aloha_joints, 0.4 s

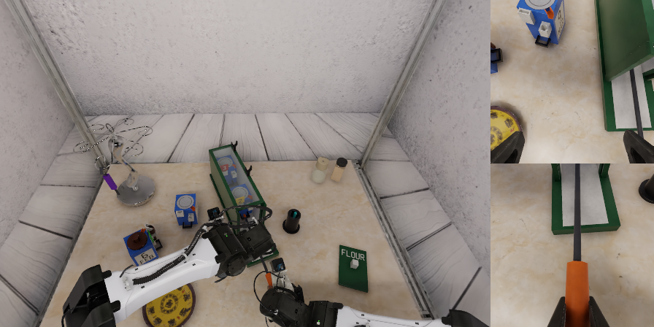R joints 67 65 28 -19 33 42, 184 -102 75, 68 22 -70, 27 -96 -4, 20. L joints -59 102 87 -66 -37 -76, 273 47 163, 58 20 -79, 33 -94 1, 94. Camera -75 5 863, 69 -4 -72, -4 -100 2
[-1.033, 1.783, 1.521, -1.149, -0.645, -1.321, 1.00, 1.167, 1.143, 0.485, -0.332, 0.569, 0.734, 0.21]

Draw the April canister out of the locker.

[-1.033, 1.783, 1.521, -1.149, -0.645, -1.321, 0.99, 1.274, 1.108, 0.550, -0.588, 0.618, 0.909, 0.00]
